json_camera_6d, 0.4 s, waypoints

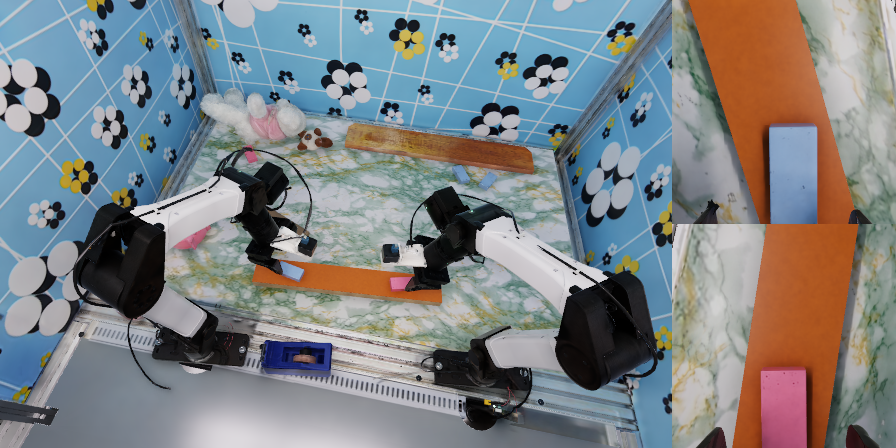R 163 114 830, -44 50 75, -5 -84 53, 62. L -119 79 849, 31 64 70, -38 76 -52, 61. Camera 851, 2 -54 -84
{"right": {"position": [0.163, 0.114, 0.830], "rotation": [-0.897, -0.198, -0.395, -0.049, -0.844, 0.534], "gripper": 0.062}, "left": {"position": [-0.119, 0.079, 0.849], "rotation": [0.871, 0.109, -0.479, -0.383, 0.761, -0.523], "gripper": 0.061}}

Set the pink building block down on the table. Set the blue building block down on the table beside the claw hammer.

{"right": {"position": [0.163, 0.115, 0.830], "rotation": [-0.897, -0.205, -0.392, -0.043, -0.842, 0.538], "gripper": 0.062}, "left": {"position": [-0.109, 0.086, 0.842], "rotation": [0.848, 0.066, -0.525, -0.375, 0.775, -0.508], "gripper": 0.062}}
